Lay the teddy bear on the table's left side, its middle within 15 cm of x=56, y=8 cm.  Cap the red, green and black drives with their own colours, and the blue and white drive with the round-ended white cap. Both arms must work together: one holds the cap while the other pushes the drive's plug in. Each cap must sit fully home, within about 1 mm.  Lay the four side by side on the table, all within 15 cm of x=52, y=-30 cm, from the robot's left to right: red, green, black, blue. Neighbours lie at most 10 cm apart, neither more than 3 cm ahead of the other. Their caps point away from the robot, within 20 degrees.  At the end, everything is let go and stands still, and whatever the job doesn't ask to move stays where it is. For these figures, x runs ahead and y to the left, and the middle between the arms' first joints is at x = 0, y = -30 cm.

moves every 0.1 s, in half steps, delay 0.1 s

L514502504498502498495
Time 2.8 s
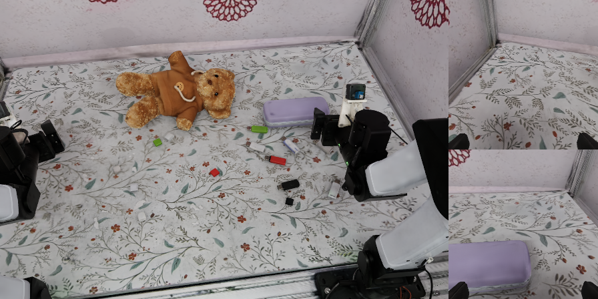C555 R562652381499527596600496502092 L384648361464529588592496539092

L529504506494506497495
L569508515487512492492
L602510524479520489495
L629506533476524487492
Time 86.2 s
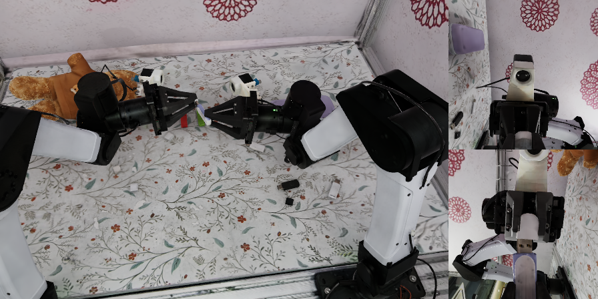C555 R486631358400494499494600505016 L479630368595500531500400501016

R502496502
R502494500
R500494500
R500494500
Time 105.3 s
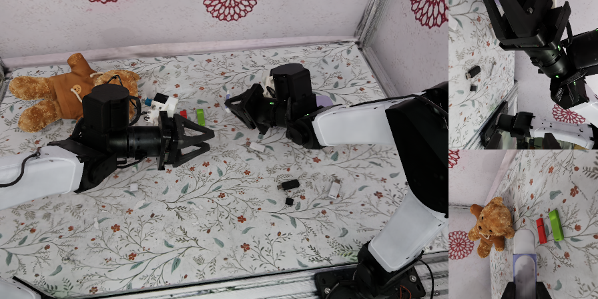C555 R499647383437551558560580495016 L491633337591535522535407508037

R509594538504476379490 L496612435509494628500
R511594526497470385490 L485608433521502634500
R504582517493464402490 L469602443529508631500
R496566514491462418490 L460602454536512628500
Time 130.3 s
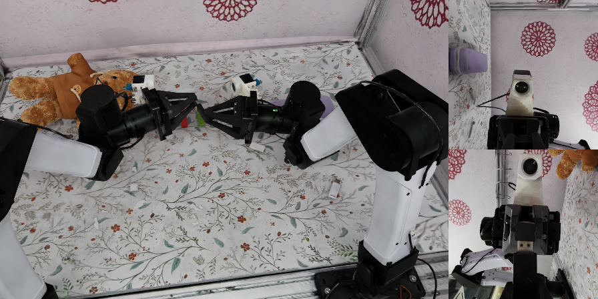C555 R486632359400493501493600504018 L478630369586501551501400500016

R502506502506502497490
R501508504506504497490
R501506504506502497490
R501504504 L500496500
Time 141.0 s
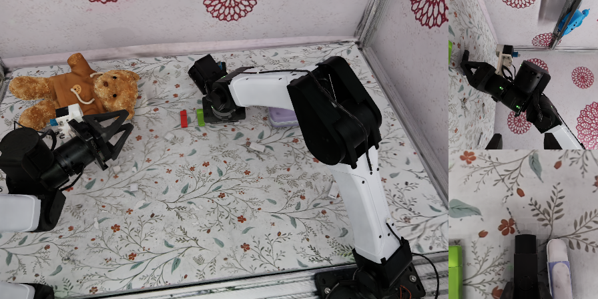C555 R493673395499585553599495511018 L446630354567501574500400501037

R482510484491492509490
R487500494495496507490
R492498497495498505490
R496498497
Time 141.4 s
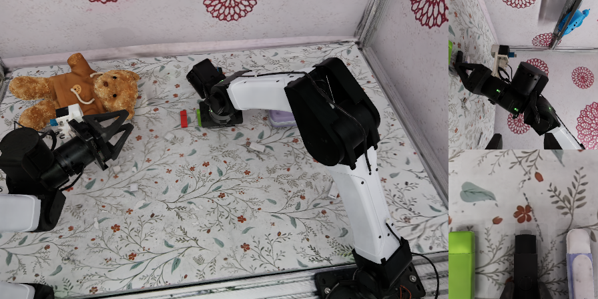C555 R491674393495586550599498514018 L446630354567501574500400501037

hold
hold
hold
hold
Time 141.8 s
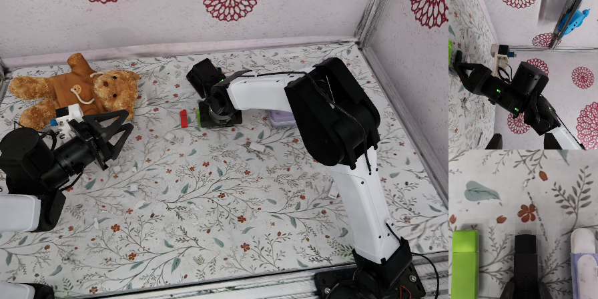C555 R491674393493587549599500514018 L446630354567501574500400501037

hold
hold
hold
hold
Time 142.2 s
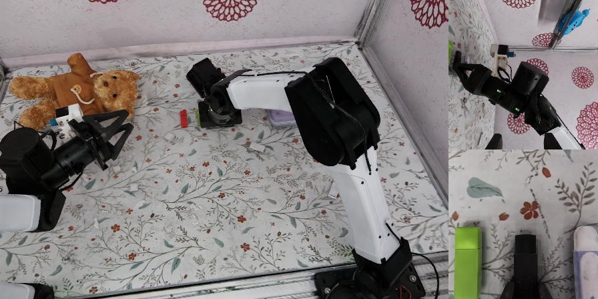C555 R491674392493587548599500515018 L446630354567501574500400501037

hold
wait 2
R501498504502500500520
R502498502502500500520
R502498502502500500516
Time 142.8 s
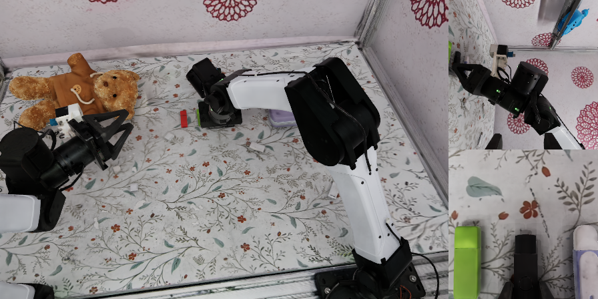C555 R491674392493587548599500515036 L446630354567500574500400501037

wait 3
R500492500
R500488500
R501472496
R501456494
R501436490
R501414492
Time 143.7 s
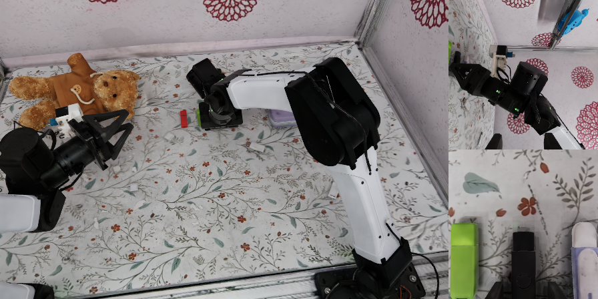C555 R492674391495588546599498515036 L446630354567500574500400501037

R495396491506500503500
R489388490508500503500
R488392484
R489400478
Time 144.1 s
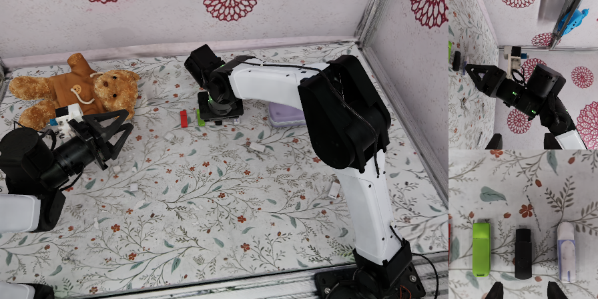C555 R490660390494587549599499515036 L446630354567500574500400501037

R493416479
R497428479
R502446484
R504458488
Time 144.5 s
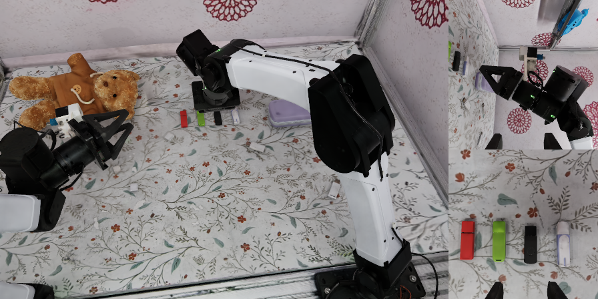C555 R489654389494587548599498516036 L446630354567500574500400500037

R503464492
R501464496
R498462498505502505500
R496462499505502507500
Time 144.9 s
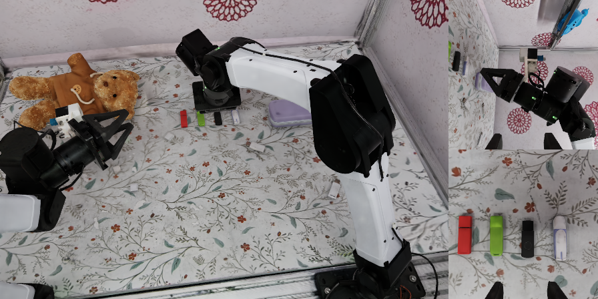C555 R490654388496588547599497515036 L446630354567500574500400500037

R496466501505502507500
R496476501
R498492500
R500504498
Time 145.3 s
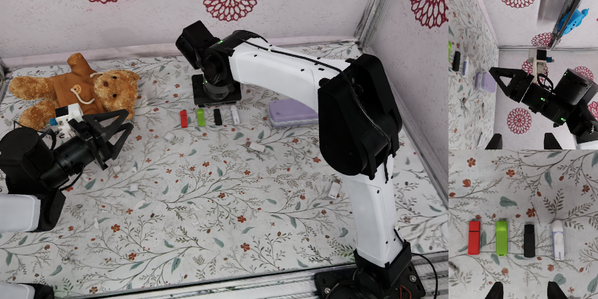C555 R489648388493586550599500514036 L446630354567500574500400500037

R500508498
R500508498
R500506500
R500506500
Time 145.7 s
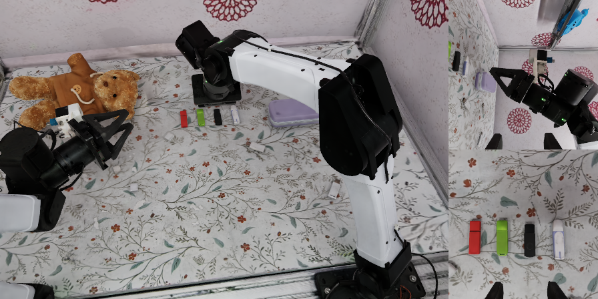C555 R489648388493586550599500514036 L446630354567500574500400500037

R502508500
R500506500
R500506500
R500506500
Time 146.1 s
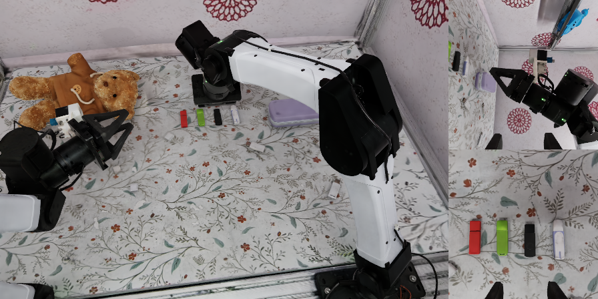C555 R489648388493586550599500514036 L446630354567500574500400500037

R500506500
R500506500
R500506500
R500506500
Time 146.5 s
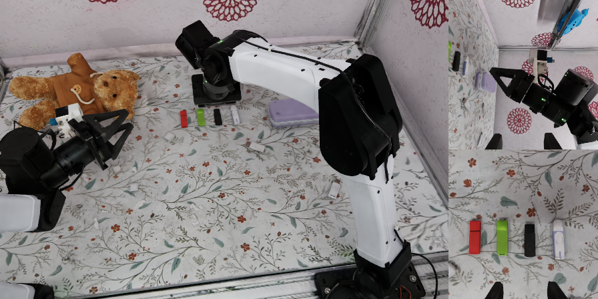C555 R489648388493586550599500514036 L446630354567500574500400500037

R500506500
R500506500
R500506500
R500506500
R500506500
R500506500
done
